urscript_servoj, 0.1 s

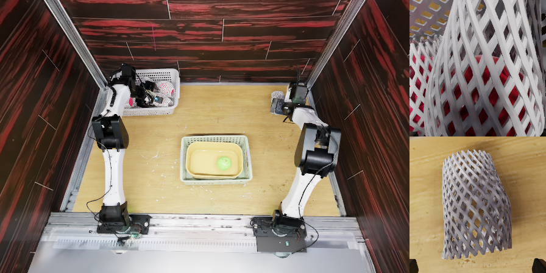R joints -10 117 81 -11 -3 3, 528 -384 85, 66 -7 -74, -18 -98 -7, 88. L joints 2 153 143 -54 29 114, 604 254 58, 40 -44 -80, -76 33 -56, 83. Camera -102 -33 916, 49 2 -87, 2 -100 -2
servoj([-0.1798, 2.0477, 1.4146, -0.1985, -0.0494, 0.0587]) # right
rq_move(3) # right
servoj([0.0397, 2.6720, 2.4988, -0.9387, 0.4975, 1.9884]) # left
rq_move(17) # left

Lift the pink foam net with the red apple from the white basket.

servoj([-0.1822, 1.9651, 1.4060, -0.2405, -0.0652, 0.0569]) # right
rq_move(0) # right
servoj([0.0289, 2.7060, 2.5099, -0.9176, 0.4840, 1.9662]) # left
rq_move(16) # left
